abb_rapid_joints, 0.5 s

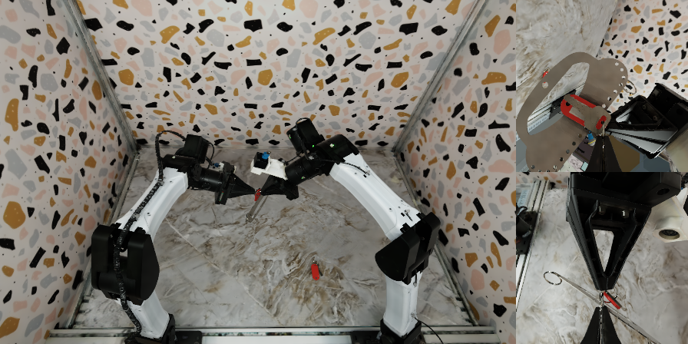R joints 33 115 122 -69 -38 -46, 331 37 258, -3 71 -70, 100 0 -5, 2. L joints -13 99 87 -52 66 -53, 335 77 257, -2 -94 -35, 41 -33 85, 2. Camera -115 75 875, 64 -2 -77, -1 -100 2
T_ROB_R: MoveAbsJ [32.9,115.4,121.7,-69.0,-38.0,-45.6], vmax, fine, tool0;
T_ROB_R: g_MoveTo 2.2;
T_ROB_L: MoveAbsJ [-12.7,98.6,86.6,-51.7,66.5,-52.7], vmax, fine, tool0;
T_ROB_L: g_MoveTo 2.0;

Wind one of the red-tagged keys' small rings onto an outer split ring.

T_ROB_R: MoveAbsJ [32.7,115.4,122.3,-70.9,-37.0,-45.9], vmax, fine, tool0;
T_ROB_R: g_MoveTo 0.1;
T_ROB_L: MoveAbsJ [-11.7,99.0,85.1,-52.2,60.2,-56.3], vmax, fine, tool0;
T_ROB_L: g_MoveTo 0.0;
